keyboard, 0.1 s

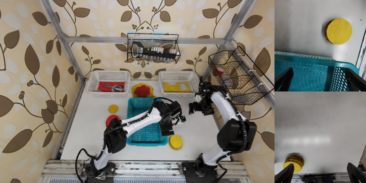R 403 749 403, 0 100 -1, 100 0 -6, 93. L 183 755 312, 27 96 3, 10 1 -100, 92. Camera 900, 0 79 62, 100 0 0

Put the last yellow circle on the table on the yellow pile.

L> a9 r2 w6
